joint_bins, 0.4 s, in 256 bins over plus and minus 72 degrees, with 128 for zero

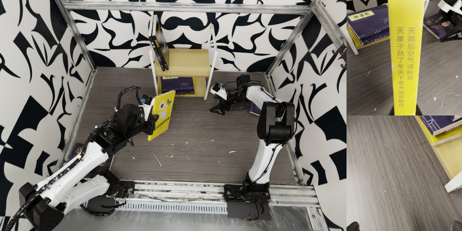R joints 2 120 88 -44 -43 -63, 438 -180 78, 16 69 -70, 95 -31 -9, 90. L joints -33 54 45 -21 1 -10, 262 116 227, 68 -51 -52, -51 -85 16, 12. Camera -125 38 904, 50 0 -86, 3 -100 2

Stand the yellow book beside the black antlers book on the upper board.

113 139 148 132 140 148 255 95 149 144 148 70 136 0
